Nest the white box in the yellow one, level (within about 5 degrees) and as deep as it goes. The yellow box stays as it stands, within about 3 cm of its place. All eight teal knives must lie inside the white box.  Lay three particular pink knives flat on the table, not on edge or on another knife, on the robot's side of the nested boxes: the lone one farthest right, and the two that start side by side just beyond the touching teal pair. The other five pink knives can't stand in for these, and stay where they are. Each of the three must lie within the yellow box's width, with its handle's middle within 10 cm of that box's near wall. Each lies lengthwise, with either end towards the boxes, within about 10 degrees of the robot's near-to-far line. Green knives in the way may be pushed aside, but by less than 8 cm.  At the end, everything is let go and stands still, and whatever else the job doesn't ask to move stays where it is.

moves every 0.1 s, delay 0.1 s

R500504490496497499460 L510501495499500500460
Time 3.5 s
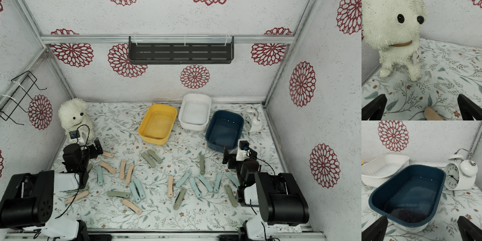C550 R561696373497517598600496504095 L388695382477535591597503524094

R500508480491493498460 L521502490498501500460
R500514464481485495460 L541505479495502500460
R497521453472478492480 L553506470493502499480
R491533445462471491488 L560507464491501499489
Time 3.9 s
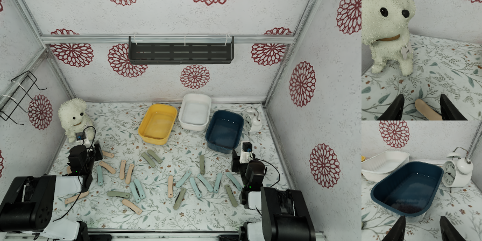C550 R564693368494523597600493507044 L398696379481537591598504519042

R485547440453466491500 L559511462488500499500
R482551437451465493500 L556516459485498500500
R481548430452466494500 L553520458483497501500
R480537433462470497500 L551518459482496501500
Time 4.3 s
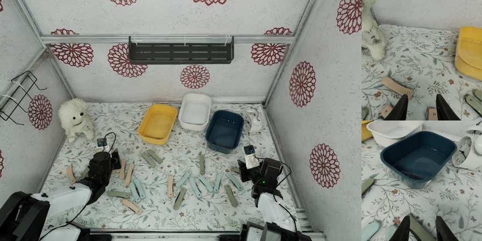C550 R567699357480555581595489531037 L423697368491545589600504508036

R479527442471475499500 L551512462484496501500
R481519458481483502500 L551510462484496501500
R484509474489488503500 L550515461483496503500
R489500488496493503500 L549518460483496504500
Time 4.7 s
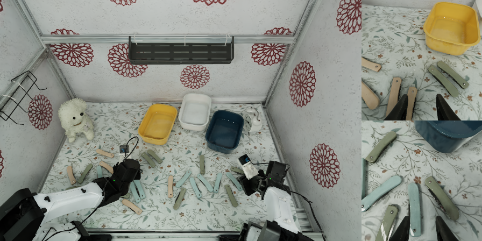C550 R565706343469576558586497550037 L446699357498558581600503500036

R492496495499495503500 L549516460484496504500
R494494499500497503500 L549514460486496504500
R495493500500497503500 L550512461487496503500
R496494500501498503500 L545511464489496504500
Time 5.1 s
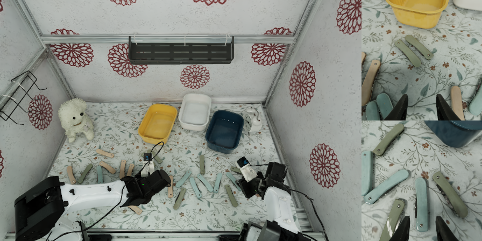C550 R564707341466577554584499554037 L469703345502571571600503495036

R497497500 L540510467491497504500
R498500499 L527509474493497504500
L517508480494497504500
L503506488496497505500
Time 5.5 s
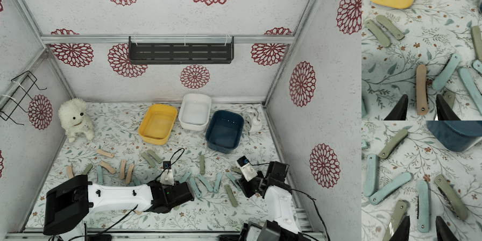C550 R563705341464576555584500555037 L486705336503576565600502493036

L496504494497497505500
L492503497498498505500
L493503498498498504500
L495502498499499504500
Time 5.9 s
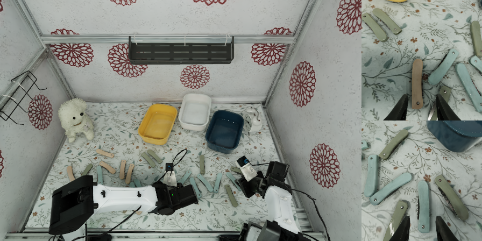C550 R563705341464575555584501555037 L488705334501578563600502495036

L495502498499499504500
L496501499500499503500
L496501499
L498500500
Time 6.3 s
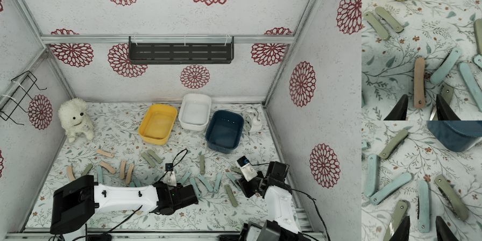C550 R563705341464576554584501555037 L487706334499578562600504496036

hold
hold
hold
hold
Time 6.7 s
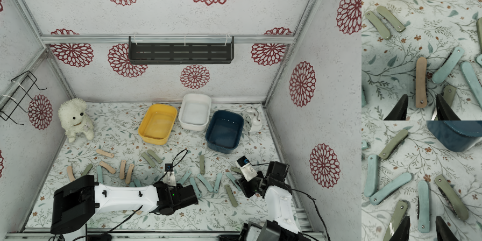C550 R563705341464575555584501555037 L486706334498579562600505496036

R498510505 L500509502
R495519509499499500500 L499520504
R493529512499498499500 L497531505
R494532514 L495539506
R498525515502500498500 L496533506
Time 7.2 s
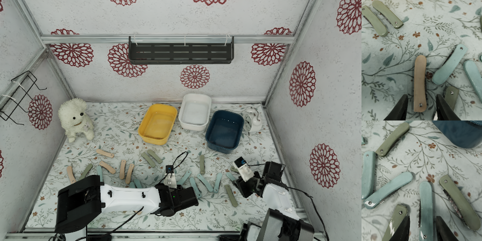C550 R561712343461576551582504557037 L486711334498578562600506497036

R501518514504502497500 L499525507
R503508512505502497500 L499513507
R502503508503502498500 L498507506
R502500505 L495505505
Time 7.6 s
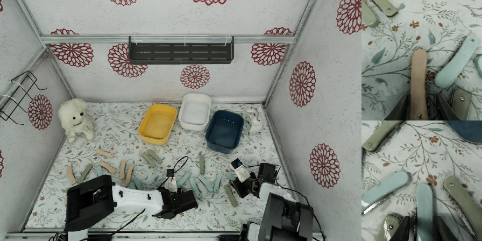C550 R560718345462576553582502557037 L487718335498578562600505496036

R501500503 L494505504
L492505504
L493504503
L496502501
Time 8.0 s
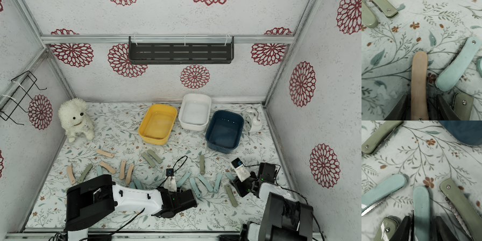C550 R560718346462575554582501557037 L486719336498578563600505496036

hold
hold
hold
hold
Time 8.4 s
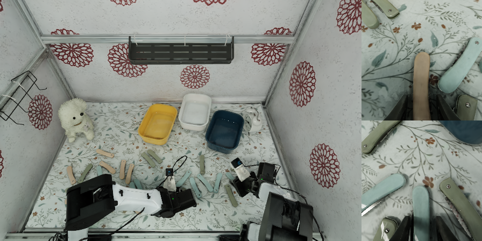C550 R560718346463576553583501556037 L486719336498578563600505496036

R500500500501499500463 L499501499499501501463
R500500500501499500463 L499501499499501501463
R500500500501499500478 L500501499499501500479
R500500500500500500478 L500501499499500500478
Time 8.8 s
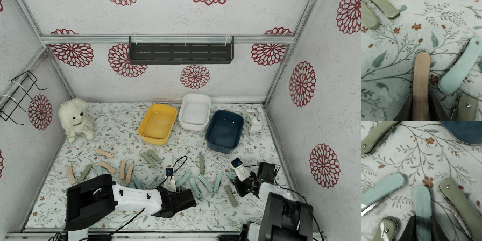C550 R560718346463576553583501556022 L486719336498577563600506496022

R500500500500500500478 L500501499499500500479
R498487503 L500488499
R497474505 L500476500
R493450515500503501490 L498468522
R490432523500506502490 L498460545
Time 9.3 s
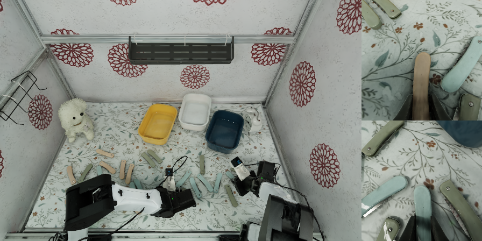C550 R560715347463576554582500557022 L484718336496578562600508495022

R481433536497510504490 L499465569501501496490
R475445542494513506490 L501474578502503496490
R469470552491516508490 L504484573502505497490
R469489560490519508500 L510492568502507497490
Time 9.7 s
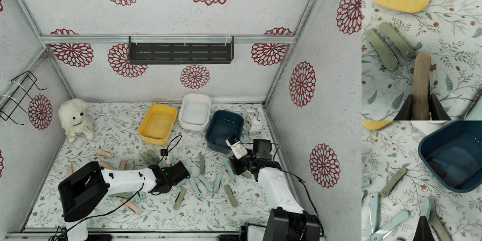C550 R552693362462573558584500555000 L479712356493579560600508500022

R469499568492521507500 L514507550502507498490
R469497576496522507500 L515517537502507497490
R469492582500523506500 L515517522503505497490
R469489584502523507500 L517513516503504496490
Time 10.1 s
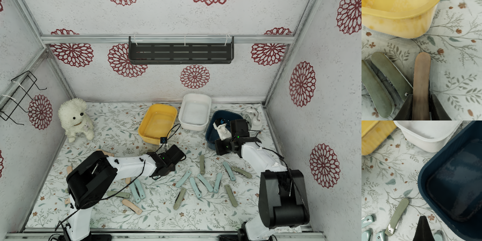C550 R539695382465577553590511542000 L477717371494580559599510497022

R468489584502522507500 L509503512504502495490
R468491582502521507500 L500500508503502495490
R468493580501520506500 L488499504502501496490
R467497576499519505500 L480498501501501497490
